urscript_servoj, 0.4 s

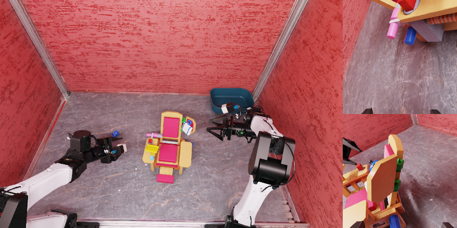R joints -16 112 80 -55 -79 -67, 393 -242 172, 28 94 -20, 88 -33 -34, 65. L joints -11 73 28 11 33 65, 314 151 119, 59 -66 -46, -74 -21 -63, 49. Camera -117 -55 872, 63 -1 -78, 1 -100 2
servoj([-0.2746, 1.9583, 1.3951, -0.9586, -1.3837, -1.1632]) # right
rq_move(68) # right
servoj([-0.1855, 1.2657, 0.4971, 0.1874, 0.5704, 1.1324]) # left
rq_move(115) # left

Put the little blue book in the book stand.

rq_move(64) # right
servoj([-0.0374, 1.4277, 0.5688, 0.1810, 0.6821, 1.0025]) # left
rq_move(113) # left
